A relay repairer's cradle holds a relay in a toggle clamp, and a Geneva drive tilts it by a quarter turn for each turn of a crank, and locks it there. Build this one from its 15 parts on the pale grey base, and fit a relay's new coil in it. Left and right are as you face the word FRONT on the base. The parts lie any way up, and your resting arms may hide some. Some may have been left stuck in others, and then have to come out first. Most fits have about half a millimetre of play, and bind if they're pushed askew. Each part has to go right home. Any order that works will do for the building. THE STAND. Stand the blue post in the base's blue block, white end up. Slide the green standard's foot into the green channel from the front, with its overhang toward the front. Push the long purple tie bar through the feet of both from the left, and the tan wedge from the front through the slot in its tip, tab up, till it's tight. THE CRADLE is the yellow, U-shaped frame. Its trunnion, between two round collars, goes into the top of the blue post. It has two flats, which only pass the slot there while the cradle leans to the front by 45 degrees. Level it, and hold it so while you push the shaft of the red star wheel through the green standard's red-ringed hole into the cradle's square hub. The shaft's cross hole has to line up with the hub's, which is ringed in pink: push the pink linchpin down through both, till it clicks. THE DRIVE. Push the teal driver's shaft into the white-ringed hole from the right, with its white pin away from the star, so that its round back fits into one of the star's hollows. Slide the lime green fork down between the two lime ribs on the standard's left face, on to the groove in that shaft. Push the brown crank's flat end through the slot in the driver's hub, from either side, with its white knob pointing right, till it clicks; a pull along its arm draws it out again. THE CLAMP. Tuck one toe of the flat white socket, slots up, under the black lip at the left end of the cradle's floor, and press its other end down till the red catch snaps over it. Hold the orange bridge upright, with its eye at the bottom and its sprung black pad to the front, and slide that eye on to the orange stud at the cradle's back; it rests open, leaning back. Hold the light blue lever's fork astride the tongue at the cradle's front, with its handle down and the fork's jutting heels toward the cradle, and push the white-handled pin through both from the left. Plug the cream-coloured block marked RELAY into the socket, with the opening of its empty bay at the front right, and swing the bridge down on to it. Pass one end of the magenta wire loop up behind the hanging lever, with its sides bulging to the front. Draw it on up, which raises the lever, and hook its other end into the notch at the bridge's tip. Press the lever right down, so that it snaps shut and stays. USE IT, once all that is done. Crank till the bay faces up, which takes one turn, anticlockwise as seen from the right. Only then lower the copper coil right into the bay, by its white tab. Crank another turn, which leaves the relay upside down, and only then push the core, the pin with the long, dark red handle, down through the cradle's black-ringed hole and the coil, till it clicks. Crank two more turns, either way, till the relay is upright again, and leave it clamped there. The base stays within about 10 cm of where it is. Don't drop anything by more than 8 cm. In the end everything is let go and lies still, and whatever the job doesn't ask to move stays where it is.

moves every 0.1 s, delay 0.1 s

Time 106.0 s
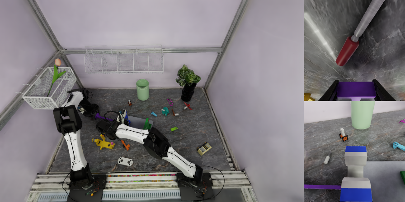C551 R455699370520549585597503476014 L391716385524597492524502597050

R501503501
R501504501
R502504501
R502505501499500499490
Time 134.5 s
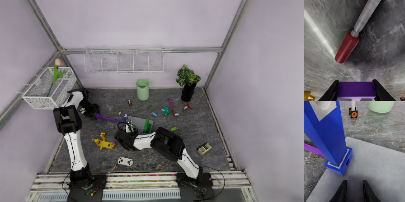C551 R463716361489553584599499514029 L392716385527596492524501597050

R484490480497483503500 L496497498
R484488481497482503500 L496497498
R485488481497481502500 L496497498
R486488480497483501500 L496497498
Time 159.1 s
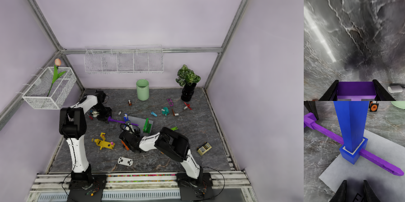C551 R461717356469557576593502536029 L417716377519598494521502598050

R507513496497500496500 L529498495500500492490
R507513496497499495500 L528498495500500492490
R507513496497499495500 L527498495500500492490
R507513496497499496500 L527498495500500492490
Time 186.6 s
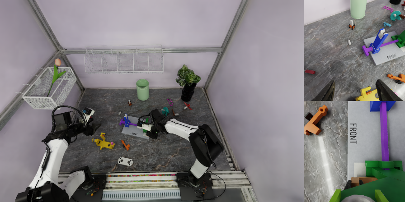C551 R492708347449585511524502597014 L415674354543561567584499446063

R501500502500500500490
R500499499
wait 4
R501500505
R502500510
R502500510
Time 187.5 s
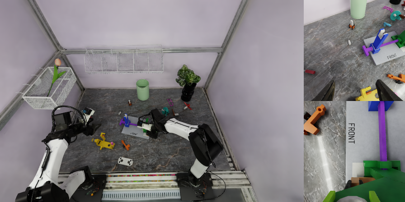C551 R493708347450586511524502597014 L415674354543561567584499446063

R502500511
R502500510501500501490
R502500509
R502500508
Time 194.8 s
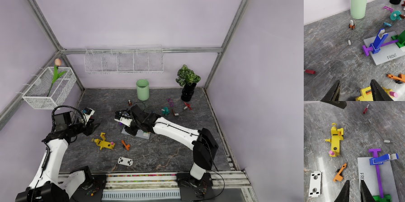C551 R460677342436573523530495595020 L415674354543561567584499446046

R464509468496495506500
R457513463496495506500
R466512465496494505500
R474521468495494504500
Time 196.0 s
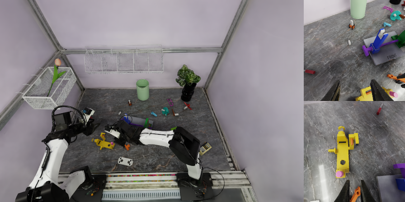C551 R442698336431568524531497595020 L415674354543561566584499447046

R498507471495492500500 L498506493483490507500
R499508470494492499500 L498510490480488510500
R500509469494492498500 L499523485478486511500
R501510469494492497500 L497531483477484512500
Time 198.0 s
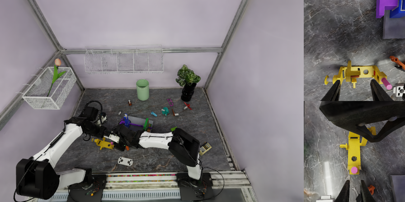C551 R442700328430570517525501597020 L419695344509597524597497475046

L496496499500499503500
L496496499500499503500
L496496499
L498497500
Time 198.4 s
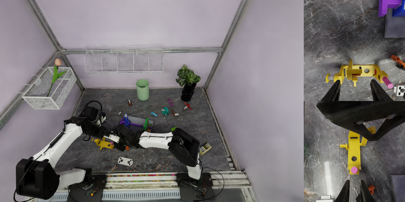C551 R442700328430570517525501597020 L419695344508597523597498476046

hold
hold
hold
hold
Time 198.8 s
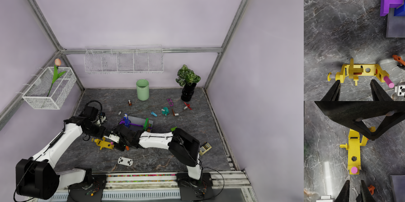C551 R442700328430570517525501597020 L418695344506597523597500476046

hold
R493503501500499502511 L503507504501500499500
R487506501500499504511 L504512506502500498500
R483509501500498505506 L505517508502500498500
R485511501500498504500 L504517505
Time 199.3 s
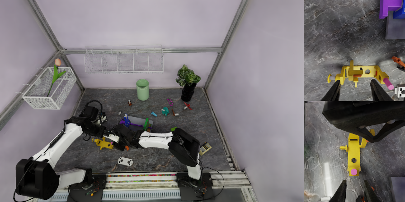C551 R440699329429568518525501597030 L419695345506597525597500476046

R487514500 L503518504
R488513500 L502517503
R488512500 L502518502
R489513499 L502517501
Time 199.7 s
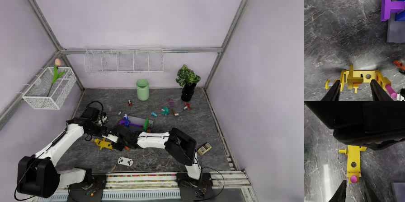C551 R437701330428567518525501597030 L419698347507596526597500476046

R491515499499499500500 L501516500
R492516499 L501515500
R493516500 L500515499
R495514501 L500513499
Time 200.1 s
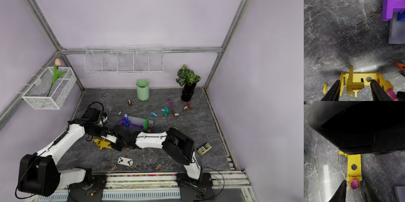C551 R436703330428567518524501597030 L419700347507596526597500476046

R496512500 L500511498
R496511500 L500510498
R497511500 L500510497
R497511500 L500509497
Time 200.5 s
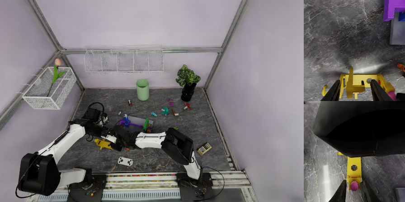C551 R435704330428567518524501597030 L419702347507596526597500476046

R497511500 L501505499
R497509500 L501502500
R498505499
R499503499
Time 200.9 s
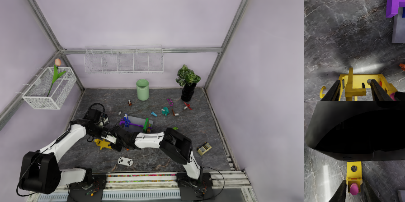C551 R434706330428567517524501597030 L419703347507597525597499476046

R501503499
R501503499
R502503499
R502503500
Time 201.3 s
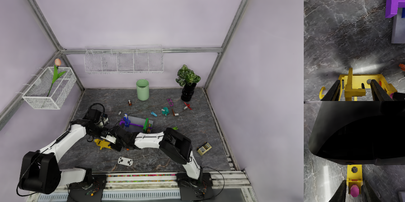C551 R434706330427566517524501597030 L419703347507597525597499476046

R502503500
R502503500
R502503500
R502503500
R502503500
R501500501501500504500 L499499499499500500460
R499497503502500510500 L497500499499499501460
R499497503502500510500 L496500498499499501474
R500495502502500511500 L497500499499499501474
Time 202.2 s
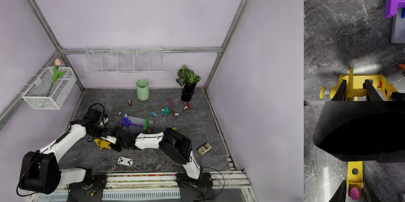C551 R434706330424563517523502597030 L419703347507597525597499476027

R500494502503500511500 L497500498499499501474
R501493502503501513500 L497500498
R501491503504501514500 L497500498
R500491504504501514500 L497500498
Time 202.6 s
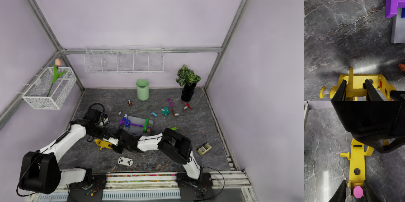C551 R434708329419557517522502598030 L419703347508597525597499476027

R500493504504501513500 L497500498
R500493504503501510500 L497500499
R499493504502501507500 L497500499
R500493504501501505500 L498500499
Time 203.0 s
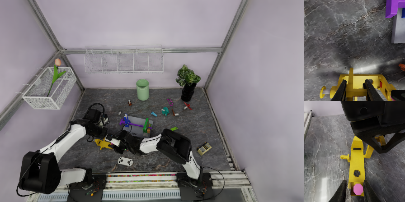C551 R434708329415549519522502598030 L419703347507597525597499477027

R500493504501501504500
R501493504501501503500
R501494504501501503500
R501495504
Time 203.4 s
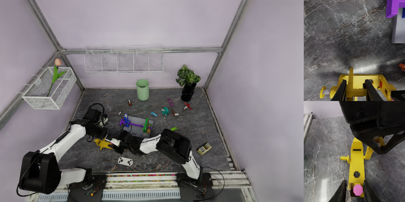C551 R434708329414547519522502597030 L419703347507597525597499477027

R501495503
R500495501
R500496500
R500496500
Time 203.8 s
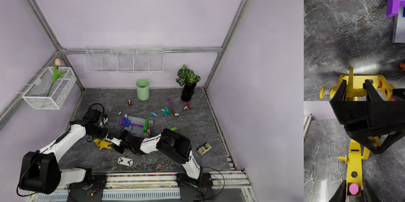C551 R434707330413546520523502597030 L419704347507597524597499477027

R500497500
R500497500
R500497500
R500497500
R500497500
R500497500
R500497500
R500497500
R500497500
R500497497500501500495
R501498494500502499495
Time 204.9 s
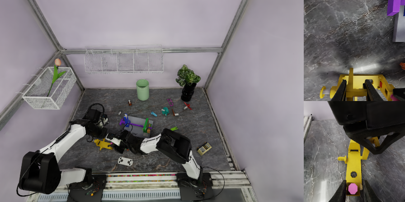C551 R434707330413546520523502597029 L419704346507597524597499477027

R501500495500502499490
R501501497500502499490
R500503497500501499490
R499503496500501499492
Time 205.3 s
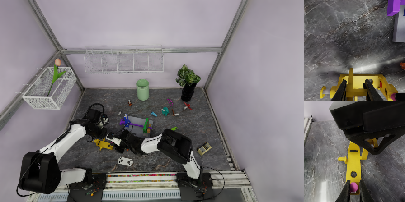C551 R435706329413545520524502597016 L419704346507597524597499477027

R499502498500501499493
R499501499501501499494
R498497499501501500495
R497493499501500501495
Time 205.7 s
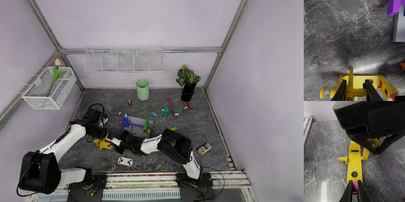C551 R434706329413545520524502597011 L419704346507597524597499477027

R498492499501500501505
R498491499
R499489499500500500500
R499487500
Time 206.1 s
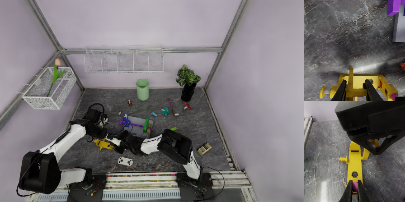C551 R434706329413545520524502597011 L419704346507597524597499477027

R499484500
R498483500501500500500 L498500501
R497479500 L497500501
R496474500 L496500502
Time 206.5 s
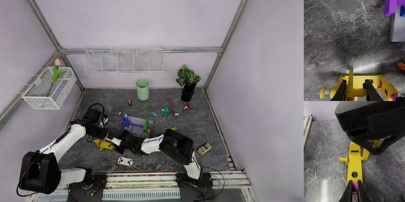C551 R436705329414547520525503597011 L420703346509597523597496477027

R495470500 L495500502
R495468500 L495500502500500503490
R496479500 L497500501
R497489499 L498500501
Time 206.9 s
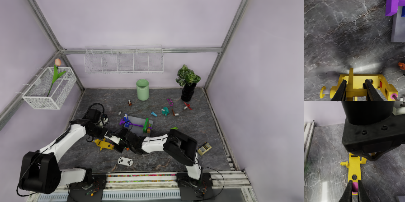C551 R435697329413545521525502597011 L419703346507597524597499477027

R497496499
R497498499 L502500500
R496497499 L502500500
R496495500 L502500499
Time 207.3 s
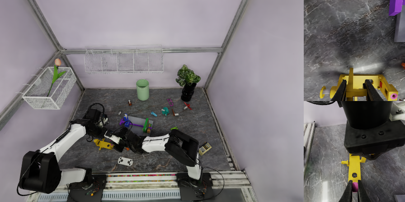C551 R435697329414546521525502597011 L418703347505597524597500477027

R496495500 L503500499
R497497499 L503500499
R498500499 L503500499
L503500499
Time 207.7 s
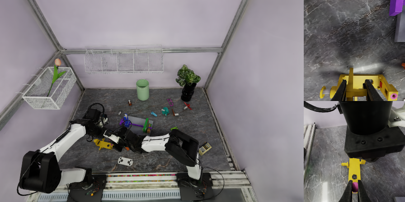C551 R435695329414546521525502597011 L418703347505597524597500477027

L502500499
L502500499
hold
hold
hold
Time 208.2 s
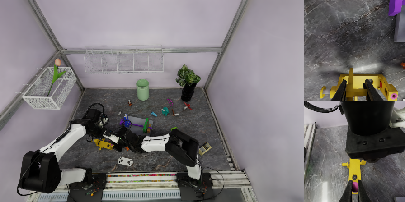C551 R434695329413546521524502597011 L418703346506597523597500477027

hold
hold
hold
R512498500500497494490
R525494500500495489490
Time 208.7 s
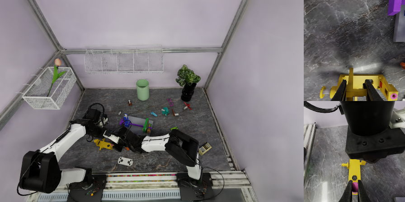C551 R434695329414546521524502597011 L419703346506597523597499477027

R539493502501493485490
R547490504502492484490
R549495505502492484490
R552506502502491481490
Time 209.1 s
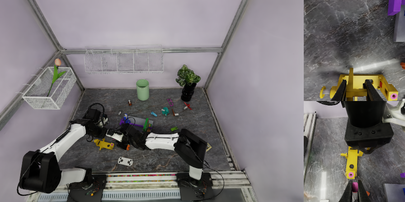C551 R444692330419555518519496598011 L419703346506597523597499477027

R553512499501490480490
R551513498501491481490
R552512498501491481490
R554512498501490481490
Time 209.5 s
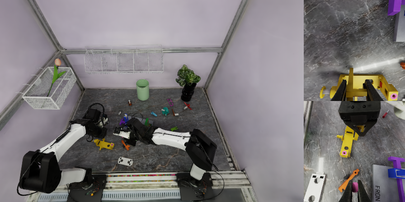C551 R457692333428567516512490599011 L419703346506597523597499477027

R551511498500491482490
R552510499501491481490
R552509498501490481490
R548506499501491483490
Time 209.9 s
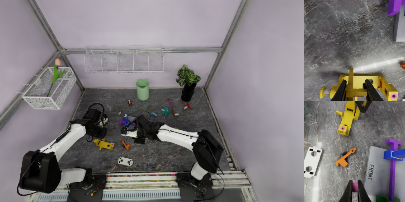C551 R471694334440579513502485599011 L419703346506597523597499477027

R550505501502492483490
R552506502503492482490
R552507503503493481490
R554507503503492481490
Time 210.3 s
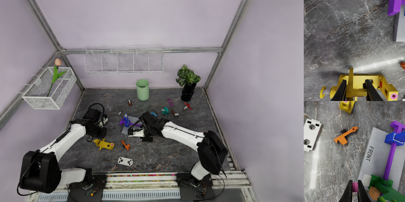C551 R484695336452587512492483598011 L419703346506597523597499477027

R555507502503492480490
R553507501502492481490
R554508499502492481490
R555510498501492480490
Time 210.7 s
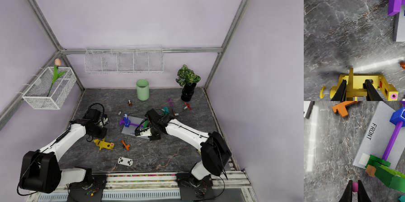C551 R497697339466593513483480596011 L419703346506597523597499477027

R555511497501492480490
R557513496500492479490
R559515495500492478490
R557515494499492479490
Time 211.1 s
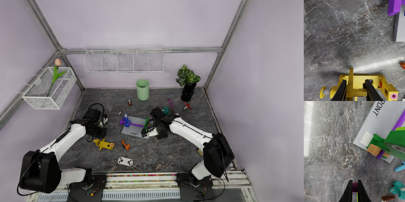C551 R510697342480597517473478594011 L419703346506597523597499477027

R557514494499492479490
R558514495499492479490
R555513494499492480490
R556514494499492479490
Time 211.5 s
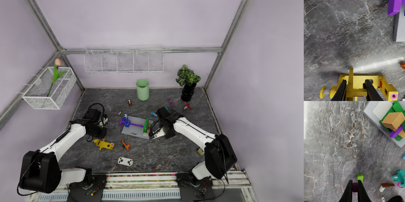C551 R524700345495598519463480591011 L419703346506597523597499477027

R556513495500492479490
R554513496500492480490
R553512499501492480490
R552512503503492480490
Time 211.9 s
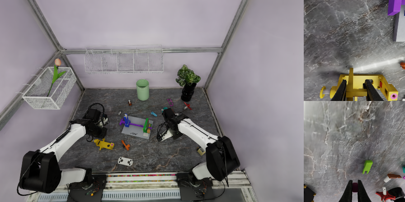C551 R538703346511597522454485588011 L419703346506597523597499477027

R549512503503493481490
R549514502503493481490
R546514502502493482490
R542513500501494484490
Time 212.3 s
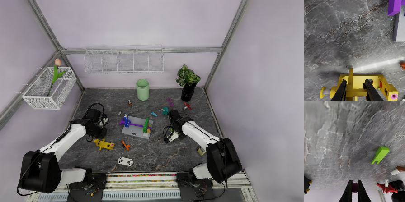C551 R551706348524593528446489584011 L419703346506597523597499477027

R536511500501495486490
R525507498500496489490
R520509495499497491490
R518511493498498493490
